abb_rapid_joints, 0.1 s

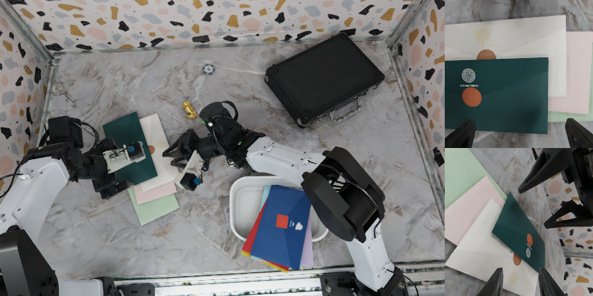R joints 42 129 85 6 -44 -95, 335 156 77, -5 90 -44, 37 43 82, 34. L joints 7 93 57 -42 25 77, 316 279 64, 22 -38 -90, -94 -32 -10, 86. Camera 51 38 828, 38 -2 -93, -5 -100 0
T_ROB_R: MoveAbsJ [42.0,129.1,84.9,6.1,-43.8,-94.8], vmax, fine, tool0;
T_ROB_R: g_MoveTo 34.0;
T_ROB_L: MoveAbsJ [7.4,92.8,56.5,-41.5,24.6,77.3], vmax, fine, tool0;
T_ROB_L: g_MoveTo 85.5;

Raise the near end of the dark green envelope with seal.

T_ROB_R: MoveAbsJ [42.1,139.7,96.7,4.8,-47.2,-92.9], vmax, fine, tool0;
T_ROB_L: g_MoveTo 86.2;
